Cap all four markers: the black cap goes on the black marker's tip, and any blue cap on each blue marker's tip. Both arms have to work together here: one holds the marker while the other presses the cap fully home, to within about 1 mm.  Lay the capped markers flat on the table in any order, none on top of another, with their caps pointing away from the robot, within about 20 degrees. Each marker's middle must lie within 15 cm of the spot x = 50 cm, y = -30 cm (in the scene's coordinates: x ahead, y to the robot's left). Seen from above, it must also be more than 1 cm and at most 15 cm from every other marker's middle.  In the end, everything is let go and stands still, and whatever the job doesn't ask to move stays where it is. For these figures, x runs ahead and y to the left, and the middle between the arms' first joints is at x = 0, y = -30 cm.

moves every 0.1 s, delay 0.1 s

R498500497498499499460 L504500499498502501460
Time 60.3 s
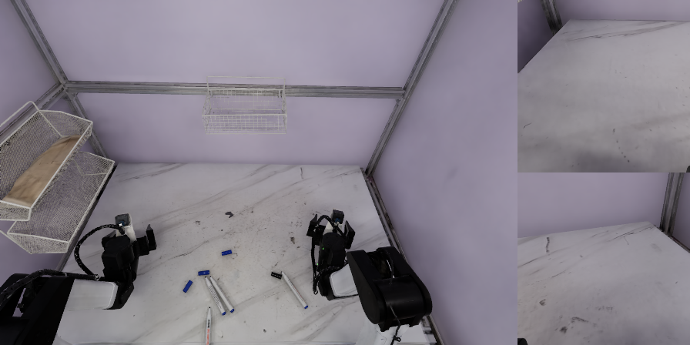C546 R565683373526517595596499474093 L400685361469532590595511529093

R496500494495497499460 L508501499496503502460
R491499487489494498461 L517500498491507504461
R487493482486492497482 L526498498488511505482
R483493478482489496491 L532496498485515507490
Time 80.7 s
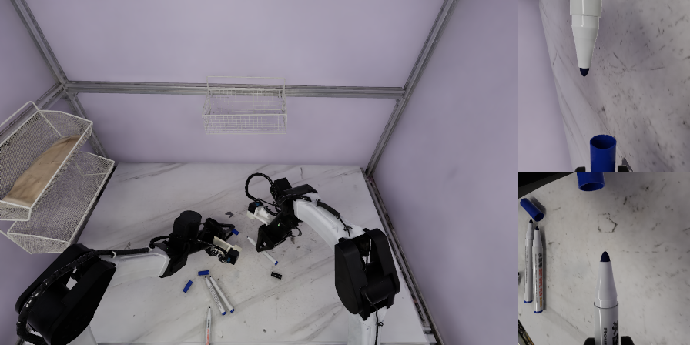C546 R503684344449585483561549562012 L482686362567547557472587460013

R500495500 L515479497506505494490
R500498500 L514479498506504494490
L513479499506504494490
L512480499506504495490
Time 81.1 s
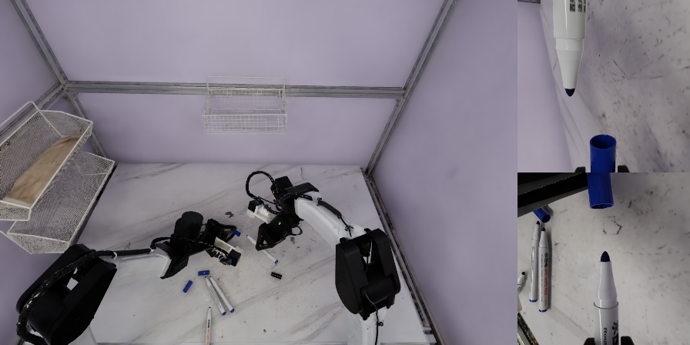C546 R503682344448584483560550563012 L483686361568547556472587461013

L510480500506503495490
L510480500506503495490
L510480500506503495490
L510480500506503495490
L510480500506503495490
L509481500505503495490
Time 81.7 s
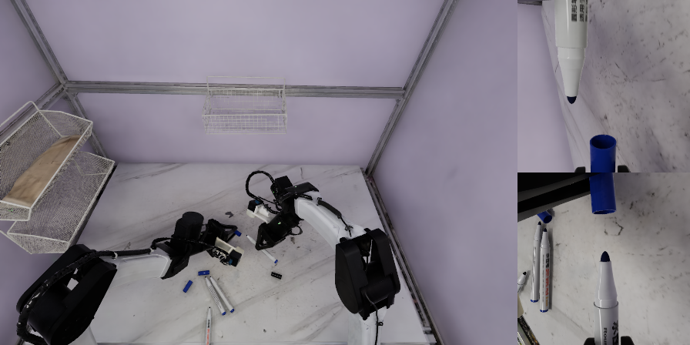C546 R502682344448583483559550563012 L484685361569546556472588462013

L506484501504502496490
L503487501503501497490
L502489502502500497490
L502490501502500498490
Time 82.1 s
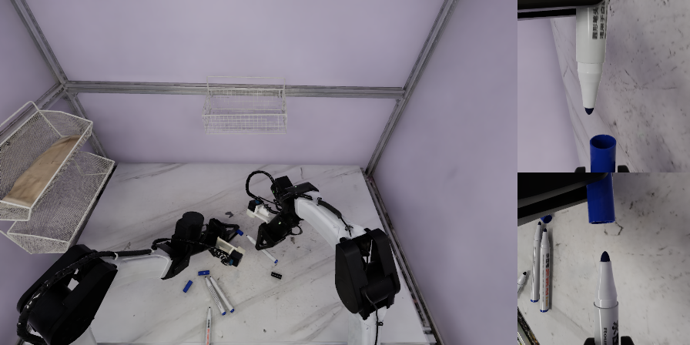C546 R502682344448583483559550563012 L486683361571543555473589464013

L502490501
L501491501
L501491501
L501491501
L501491501
L501491501
L501491502
L501491502
L501492501
L501492501
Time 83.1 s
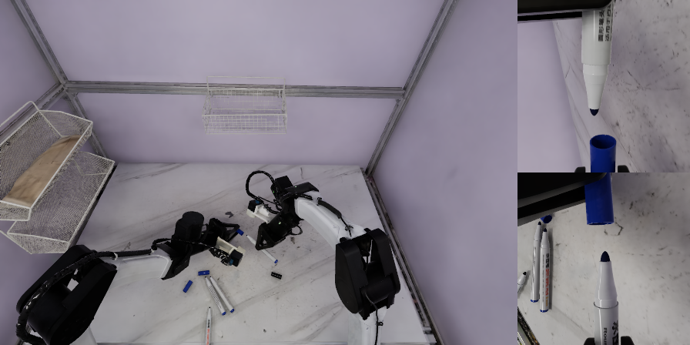C546 R502682344448583483559550563012 L486683361571543555473590465013

L501492501
L501493501
L500494502
L501494501
L500494501
L502494502
L504495502501501499490
L505495502501502499490
L506495503501503500490
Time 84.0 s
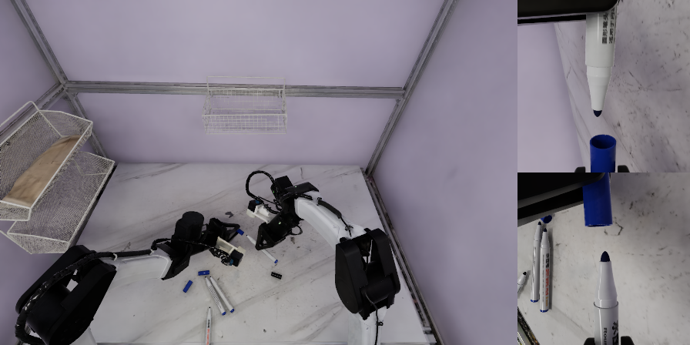C546 R502682344448583483559550563012 L486682360572542555474590465013

L505495503
L504495504
L503498503
L502499503
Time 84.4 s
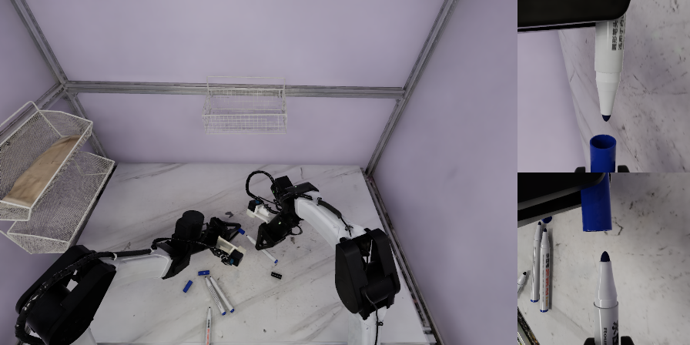C546 R502682344448583483559550563012 L487681360573541554473590467013

L502499503
L502499503
L502500503
L501502501
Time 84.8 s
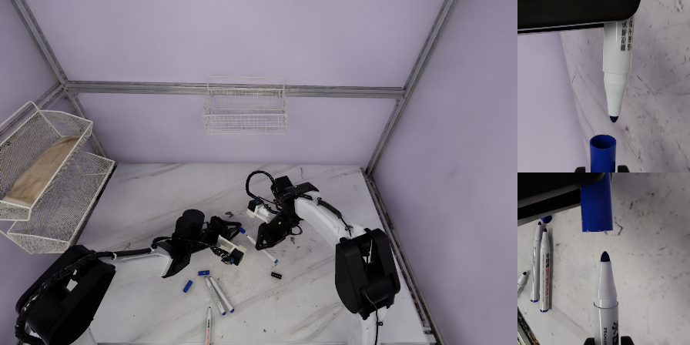C546 R502682344448583483559550563012 L488680361573541554473591467013

L500504500
L500505500
L500504500
L500504500
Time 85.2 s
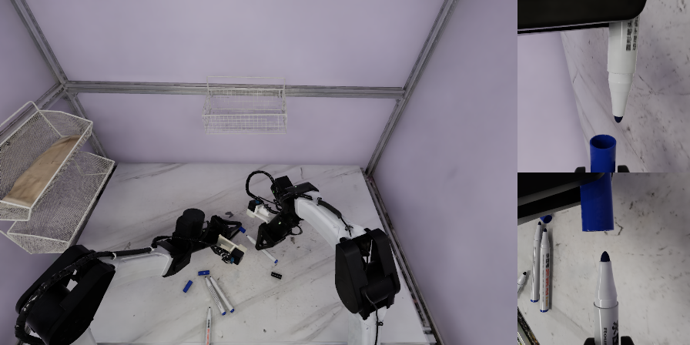C546 R502682344448583483559550563012 L488680361573541554473591467013

L500504500
L500504500
L500504500
L500504500
L500504500
L500504500
L500504500
L500504500
L500504500
L500503500
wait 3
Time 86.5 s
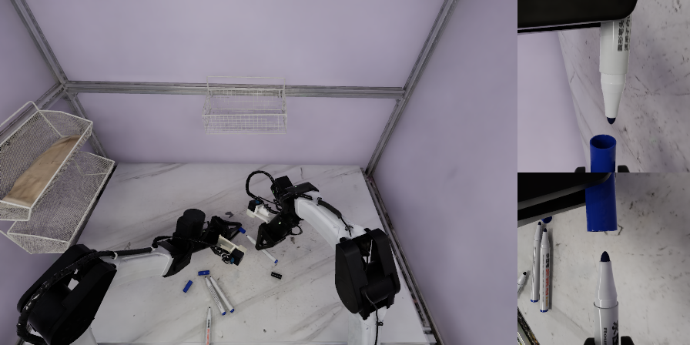C546 R502682344448583483559550563012 L488681361573542554473590467013

hold
L500500500
L501501500
L501502499500500499490
L501502499
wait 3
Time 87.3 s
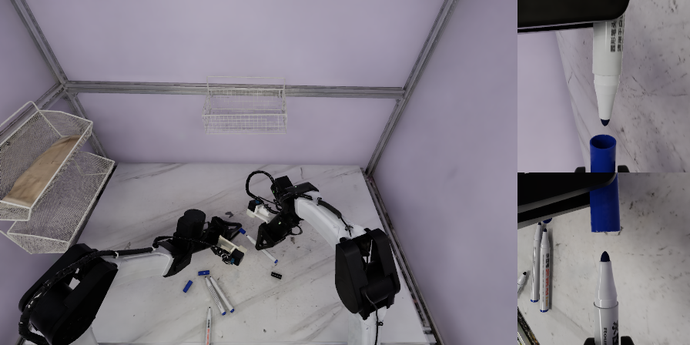C546 R502682344448583483559550563012 L488682361573542554472590466013

hold
hold
L499502499
L499504498
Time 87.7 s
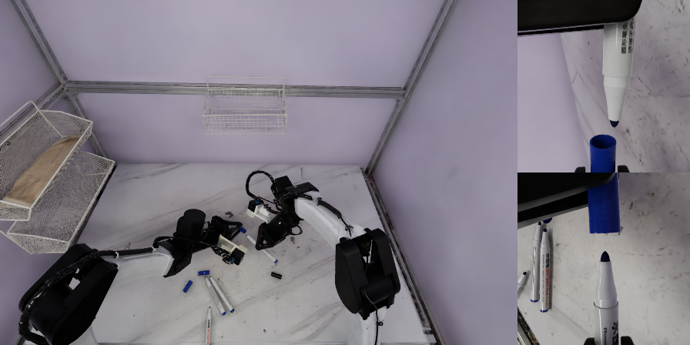C546 R502682344448583483559550563012 L488681361574541554473591468013

L499504498
L498504498
L498504498
L498504498
L498504498
L498504498
L498504498
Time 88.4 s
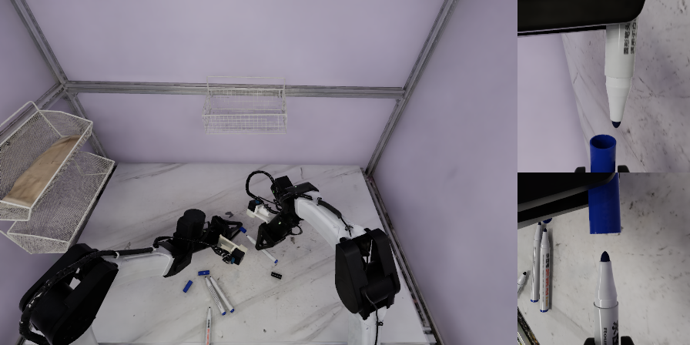C546 R502682344448583483559550563012 L488681361574541554474591468013

L499503498
hold
hold
hold
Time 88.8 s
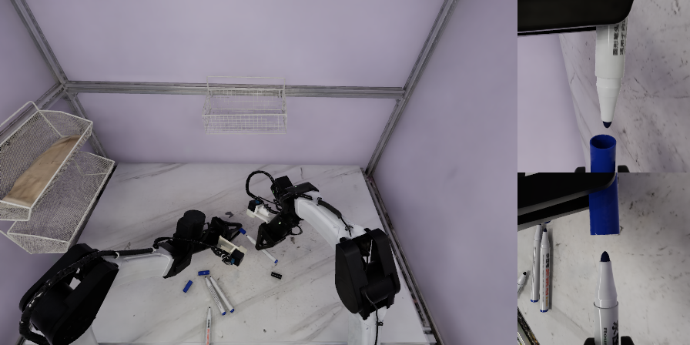C546 R502682344448583483559550563012 L488682361574541554474591467013

hold
L502500498
L505500496500501500490
L505500496
L505499496500501500490
L505499497500501500490
L505499497
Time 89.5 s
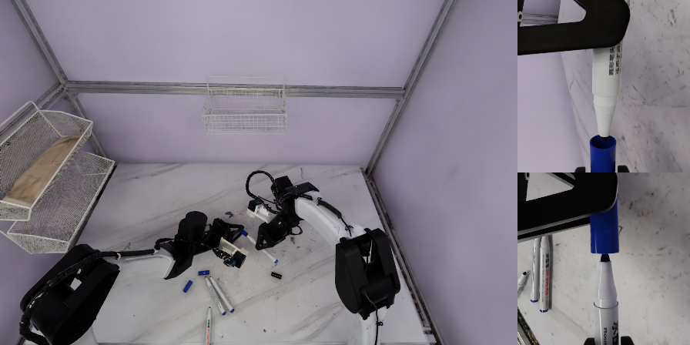C546 R503682344448583483560550563012 L490682359575541552473590467013

L505499496500502500490
L506499496
L505499496
L507499495500502500490
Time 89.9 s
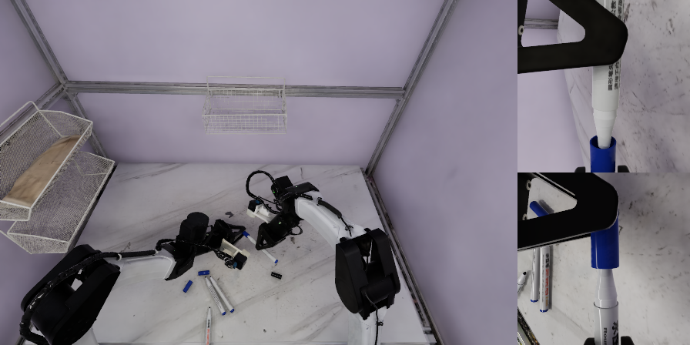C546 R503682344448583483560550563012 L491682358575541551473590467013

L507499495
L505499496
L506499496500502500490
L507499495
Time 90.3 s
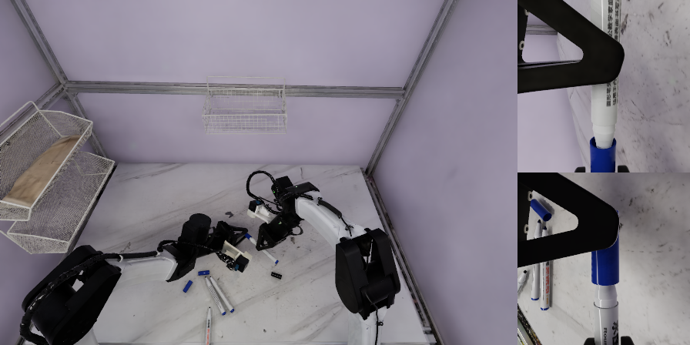C546 R503682343448583482560551562012 L493682356576542550472590468013

L507499494
L509499493500503500490
L510498492500503499490
L508498494500503499490
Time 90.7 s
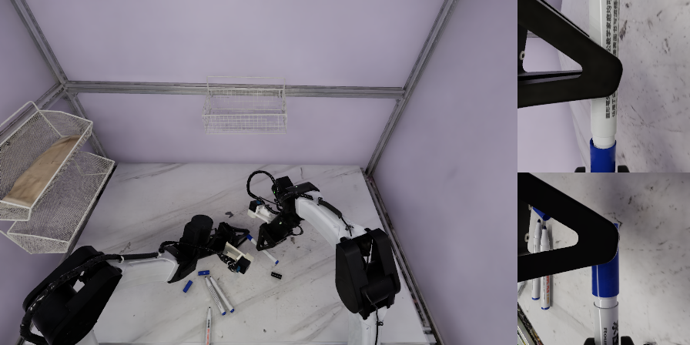C546 R503682343448583482561551561012 L494682355576542549471590468013

L509499492500504499490
L511499490500505499490
L510499491500504500490
L512498489500505499490
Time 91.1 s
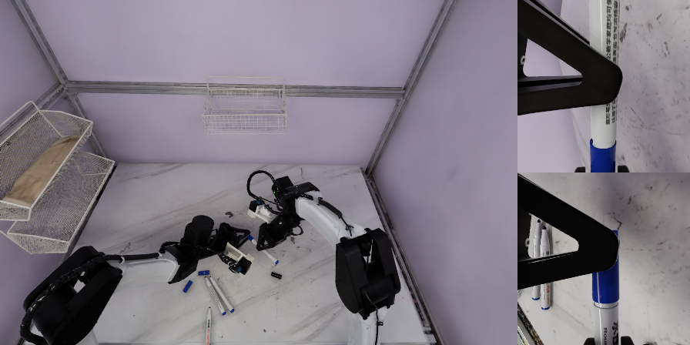C546 R503682343448583482561551561012 L495682355576542549471590468013

L514498487500506499490
L515499486500507499490
L514498486500507499490
R498499501 L500500500500500500490
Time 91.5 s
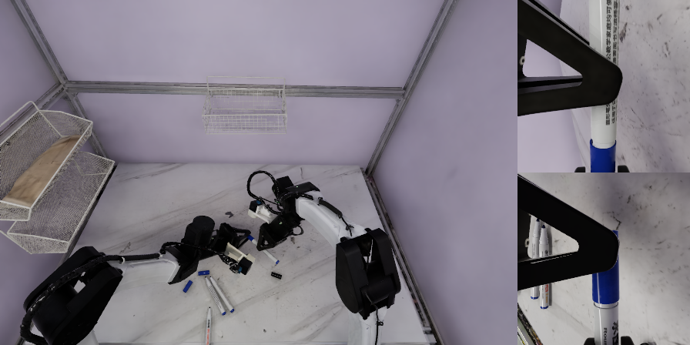C546 R504682343448584482560551561012 L495682355576542550471590468013

R498499501
R498499501
hold
L501500498
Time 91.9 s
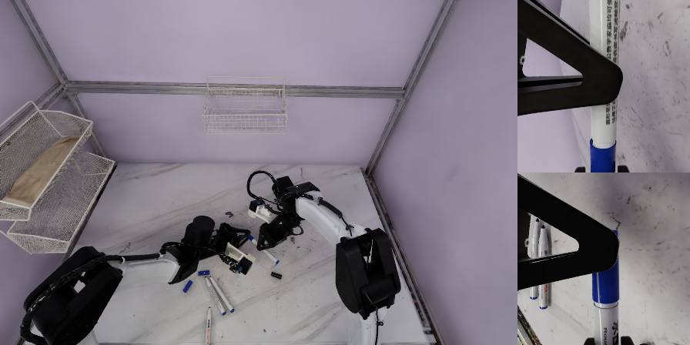C546 R503682344448584482560550562012 L495682355576542550472590468013

R498499502501501501490 L503500496500502500490
R497498503502501502490 L505500494499503499490
R496498505503500502490 L507500491499504499490
R495497506503500503490 L509500489499505499490
R494496507504500503490 L511500487499506499490
R494496509505500504490 L513500485498507499490
R494496509505500504490 L513500485498507499490
R492495510506500504490 L515500482498508498490
R491494512506500505490 L516500480497509498490
R490493514507500506490 L518500477497510498490
R488492516508500507490 L520500475497512497490
R487491518509500507490 L521500473497513497490
R486490519510500508490 L523500470496514497490
R484489521511499509490 L525499468496515497490
R483488523512499510490 L526499466495516497490
R482487525513499510490 L528499463495517496490
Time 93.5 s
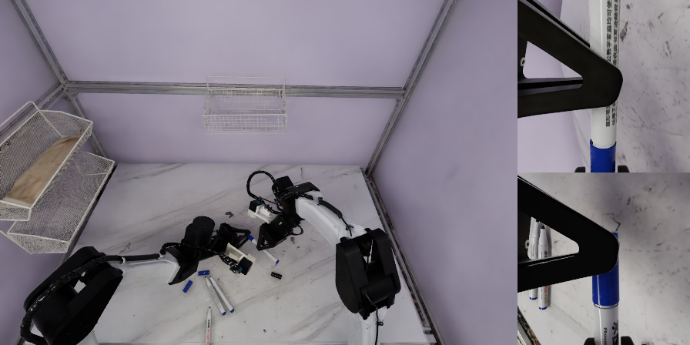C546 R503682344448584483560550562012 L495682355576542550472590468013

R481486526514499511490 L528500462495518496490
R479485527515499512490 L530499459494520496490
R478484529516499512490 L531499457494521496490
R477482531517499513490 L533499454494522495490
R475481533518499514490 L534499452493523495490
R500500500500500500490 L500500500500500500490
hold
L502500498
L503500497
L503500497500501500525
L503500497500501500525
L502500498500501500520
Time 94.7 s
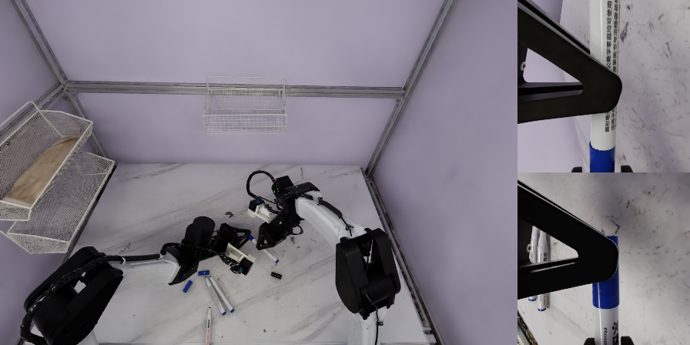C546 R503682345448584484559549564012 L496682354576541550472590468026

R502500495
R503500494496500499490 L498500502
R503500494496501498490 L497500503
R503500494497501499490 L491497499
R503501495497501498490 L485494495
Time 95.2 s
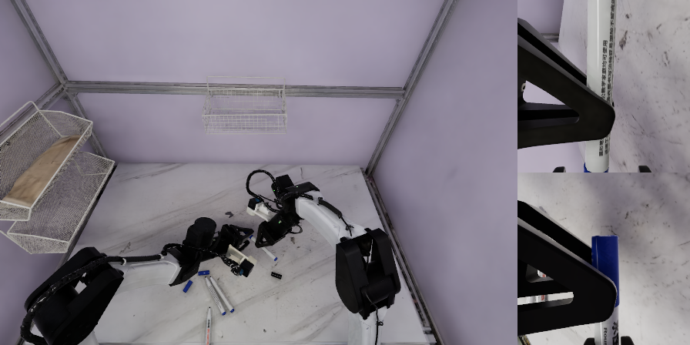C546 R502682346446583486558549565012 L497682353577542549471590468036

R501502497497502496490 L477489489496497500500
R501504500496504494490 L471482486493495499500
R499507507497509489490 L471485488486491499500
R497512511496513484490 L474492490481488499500
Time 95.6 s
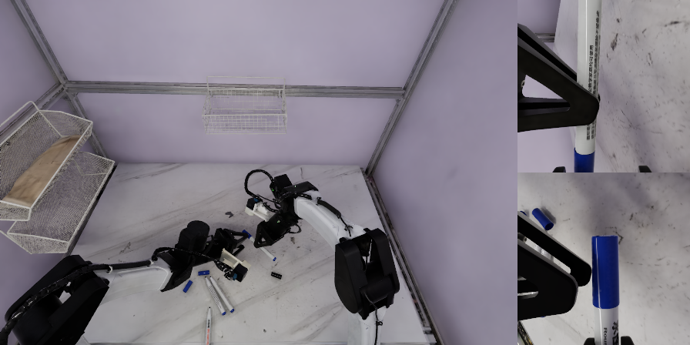C546 R501681346447583485559549565012 L492680349576543548472589464036

R497516514497518479490 L477501490477486500500
R498518518497521477490 L476507489474484501500
R501518520499524477490 L475507491474482502500
R502518521500525477490 L474504492475480502500
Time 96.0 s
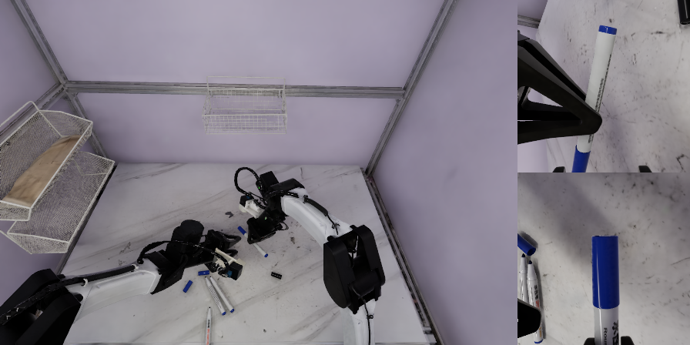C546 R496684351457590491572540557012 L487680344573552545478580444036

R503518521502526478490 L474501494476479502500
R502517522504527478490 L475497495477478502500
R503517523506528480490 L476495497478478502500
R503516524508528481490 L476494496478477502500
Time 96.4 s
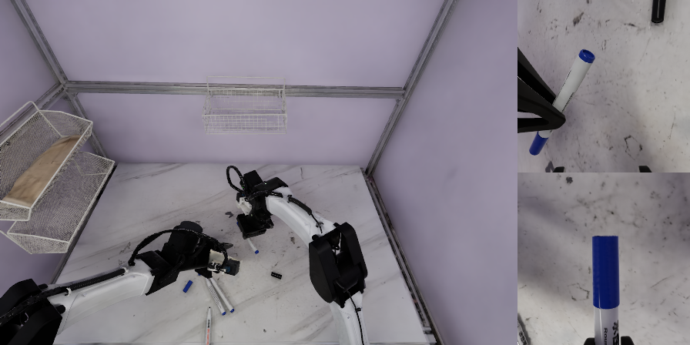C546 R492688356472596500587526542012 L481683339565564541488562423036

R504515525509528482490 L475496495479477503500
R502514528512529484490 L474496494479476503500
R502513527513528486490 L473496494480476504500
R503514526514527488490 L473495494480476505500
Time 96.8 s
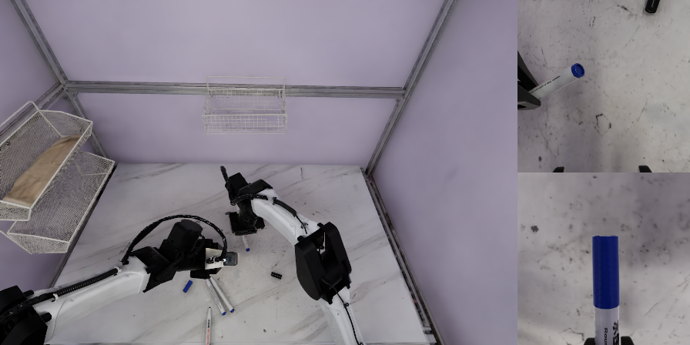C546 R489692362486598511597511524012 L477684336556574537503543410036

R504516523512523490490 L473495494481475505500
R506518521511519492490 L472495493482475506500
R508521517508514494490 L472496491482475506500
R509522514507510495490 L471495491482475507500
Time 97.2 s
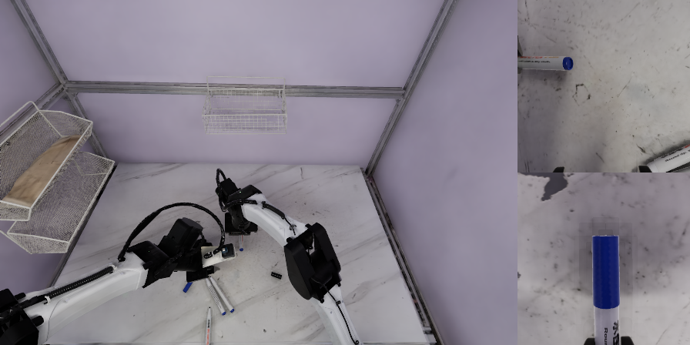C546 R487697366495598520600503508012 L472685333547583531521524405036

R509521509505507495490 L471494491483474507500
R510521506504506495490 L471494491484474508500
R510515505503505495490 L471496489484474509500
R509511505503505495490 L470497489484474510500
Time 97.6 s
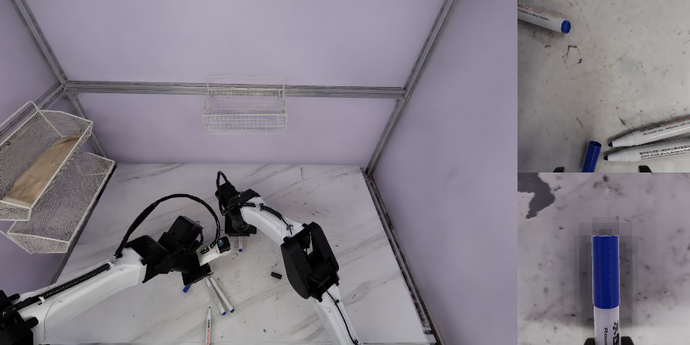C546 R487702367496597523600503505012 L467685329537589525541509409036

R509507505503505495490 L470498489484473511500
R510507504503505495490 L469500488484473512500
R510507504502504495490 L468502487484473513500
R510507504502504495490 L467502486485473514500
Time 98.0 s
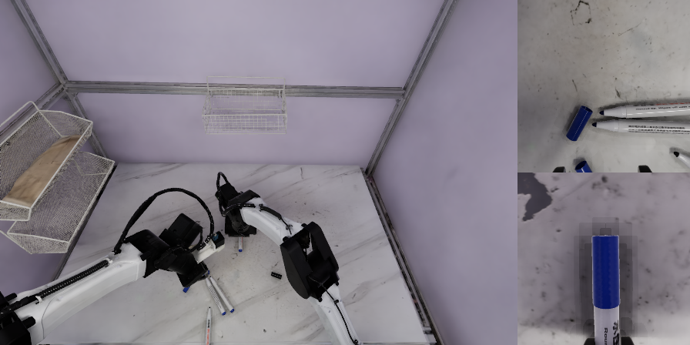C546 R487702368496597524600503504012 L462685326527595519561498421036

R510507503502504495490 L468501486486474514500
R510507503502504495490 L469500487487476514500
R510507503502504495490 L473499490490480513500
R510507503502504495490 L474498491492483512500
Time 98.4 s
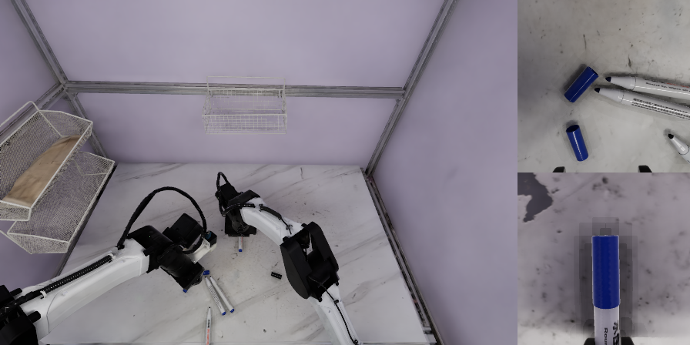C546 R487702368496597524600503504012 L457686322516598510578494437036

R510507503502504495490 L476498492493485512500
R509507502502504496490 L477497492493487511500
R507506502501503497490 L478497493494488511500
R504503501 L478497493494489511500
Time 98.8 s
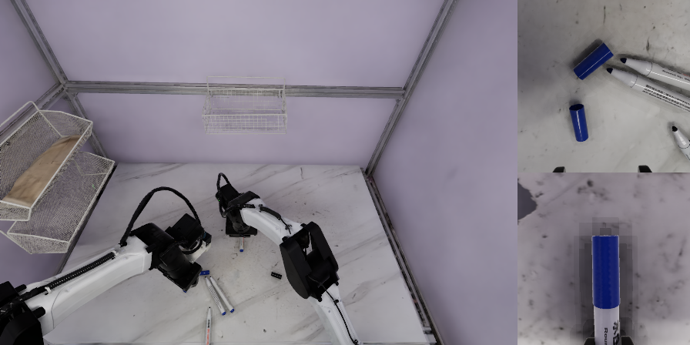C546 R489704368499597525600500502012 L454687320510599506586495449036

R502500502 L478497493494489511500
R502500501 L480496495496492510500
R502500501 L482496496497495509500
R502500501 L484495497498497508500
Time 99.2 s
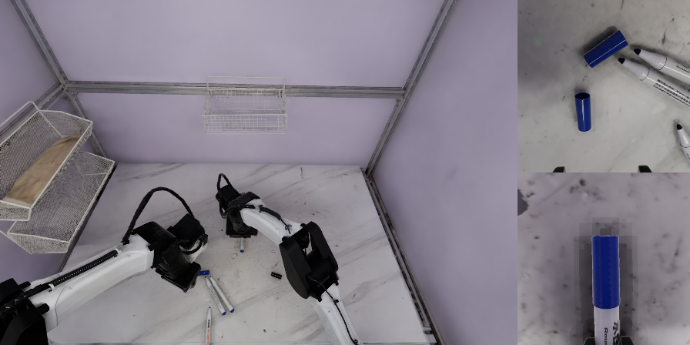C546 R489704368500597525600500501012 L452687319506600503590496456036

R502500501 L485495498498498507500
R502500501 L485495499498499507500
R502500501 L486495499499499507500
R502500501 L486495499499499507500
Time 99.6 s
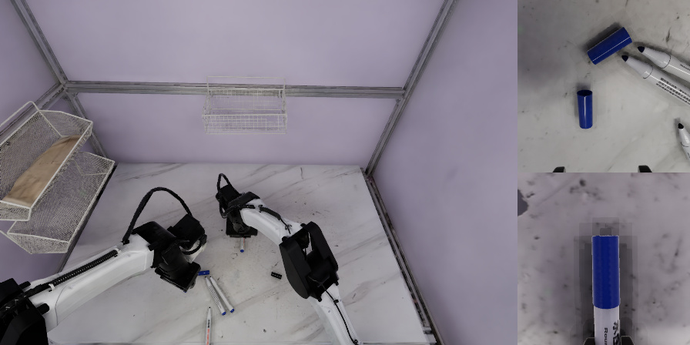C546 R489704368500597525600500501012 L452687319505600502591496458036

L486495498499499507500
L486495498499500506500
L486495498498500506500
L486495498499500506500
L486495498499500506500
L486495498499500506500
L486495498498500506500
L486495498498500506500
L488495498499500506500
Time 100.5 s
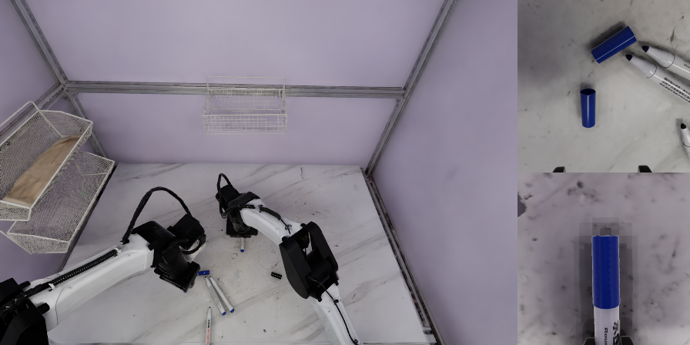C546 R489704368501597526600499501012 L451687319504600502591497459036

L490496498499501505500
L490497498499501505500
L491497498499501505500
L491497498499501505500
L491496498499501505500
L491496498499501505500
L491496498499501504500
L491497498499501504500
L492497498499501504500
L491503498501501503505
L490508498503501502505
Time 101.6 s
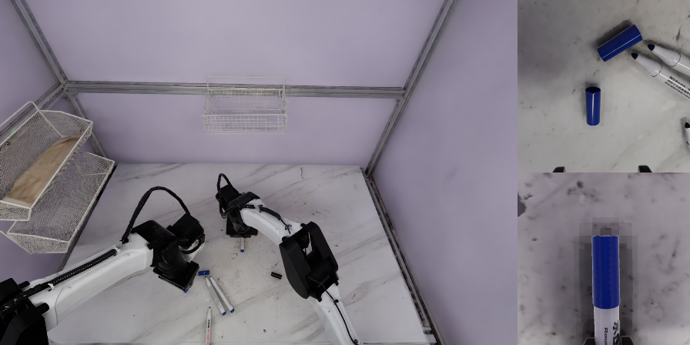C546 R489704368501597526600499501012 L451687319503600502591498459037

L488521498507502501500
L487527498510502500500
L489522501511502499500
L493517507511502499500
